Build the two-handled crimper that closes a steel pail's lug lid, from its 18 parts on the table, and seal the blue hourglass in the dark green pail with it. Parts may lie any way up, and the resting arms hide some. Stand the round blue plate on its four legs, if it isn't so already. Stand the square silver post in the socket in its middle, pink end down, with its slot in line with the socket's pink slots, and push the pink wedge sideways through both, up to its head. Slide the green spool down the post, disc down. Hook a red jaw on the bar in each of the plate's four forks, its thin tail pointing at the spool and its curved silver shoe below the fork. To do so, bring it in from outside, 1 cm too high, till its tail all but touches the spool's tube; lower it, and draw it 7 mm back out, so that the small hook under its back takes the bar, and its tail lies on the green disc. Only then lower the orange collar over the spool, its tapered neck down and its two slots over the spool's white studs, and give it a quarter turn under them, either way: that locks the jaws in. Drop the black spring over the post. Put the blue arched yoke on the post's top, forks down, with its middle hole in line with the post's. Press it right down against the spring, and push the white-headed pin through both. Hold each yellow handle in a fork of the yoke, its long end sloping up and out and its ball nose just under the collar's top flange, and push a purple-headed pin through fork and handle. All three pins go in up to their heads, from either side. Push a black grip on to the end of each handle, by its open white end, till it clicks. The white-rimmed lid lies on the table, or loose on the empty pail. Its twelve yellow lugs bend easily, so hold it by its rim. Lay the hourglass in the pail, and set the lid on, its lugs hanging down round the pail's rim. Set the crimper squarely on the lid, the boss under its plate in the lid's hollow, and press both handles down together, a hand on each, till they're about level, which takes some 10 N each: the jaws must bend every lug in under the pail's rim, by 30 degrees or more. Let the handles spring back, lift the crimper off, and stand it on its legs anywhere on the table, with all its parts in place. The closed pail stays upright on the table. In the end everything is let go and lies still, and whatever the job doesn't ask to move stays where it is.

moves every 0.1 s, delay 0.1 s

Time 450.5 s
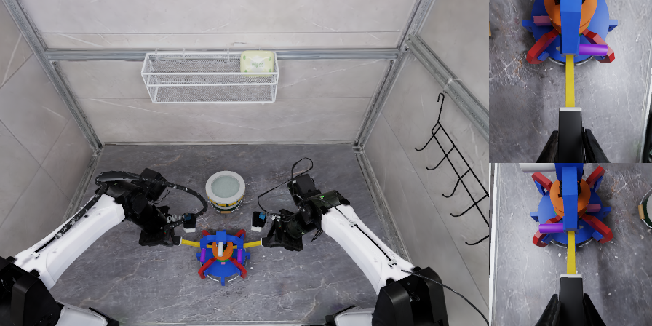C550 R520687338446584502505501600022 L450687339530596500501500400021

R496501502 L506501503
R496501502 L506501503
R496500502 L506501502
R499500502 L504500502
R501499502 L502498502
R501499502501499499514 L502499502501501499514
R501499502501499499513 L502499502501501499514
R501499502501499499509 L502499502501501499510
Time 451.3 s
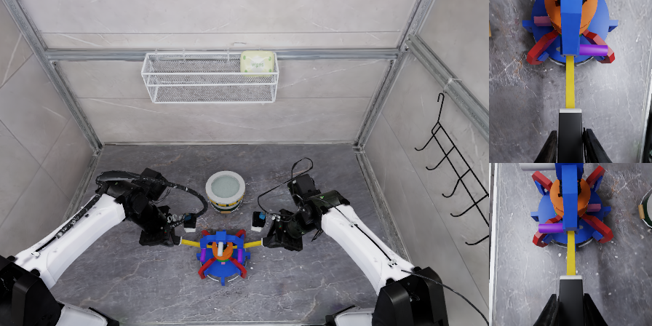C550 R520687338446584502505501600029 L451687339530595500500500400029

R501499502 L498498502
R500498502 L496498502
R500498502 L496498502
R508487502 L492485501
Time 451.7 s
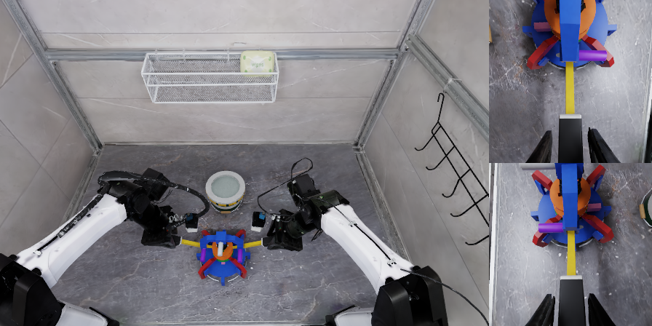C550 R520687338447584502505501600033 L452687339531595500499500400034

R515476501 L488473501
R520468499 L485462500
R523466496 L484460496
R522472494497506501500 L493472490500494498500
